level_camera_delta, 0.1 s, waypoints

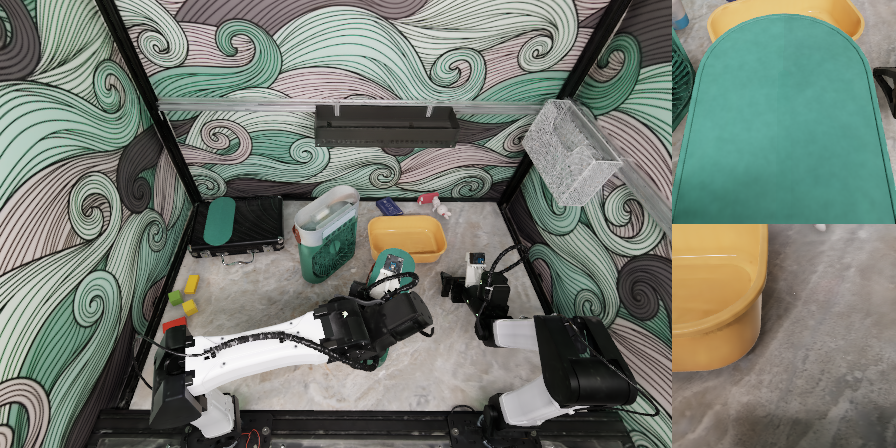R 366 817 500, -2 45 89, 100 1 2, 93. L 110 625 333, 29 59 75, 93 1 -36, 92. Camera 884, 1 76 65, 100 -1 0

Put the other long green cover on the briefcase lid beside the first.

R500500500 L500500500500500500491
